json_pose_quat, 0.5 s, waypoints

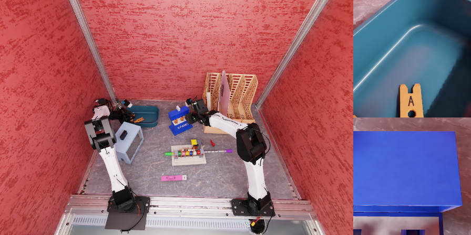R 500 0 107, 59 35 -73, 50 -87 0, 38. L 516 384 82, 47 -69 -55, -82 -58 3, 35. Camera -135 86 872, 63 0 -77, 2 -100 2
{"right": {"position": [0.500, 0.000, 0.107], "rotation": [0.098, -0.897, -0.240, -0.358], "gripper": 0.038}, "left": {"position": [0.516, 0.384, 0.082], "rotation": [0.230, 0.787, -0.397, 0.412], "gripper": 0.035}}

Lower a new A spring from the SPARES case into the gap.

{"right": {"position": [0.503, 0.004, 0.113], "rotation": [0.104, -0.893, -0.241, -0.364]}, "left": {"position": [0.519, 0.385, 0.084], "rotation": [0.224, 0.786, -0.400, 0.415]}}
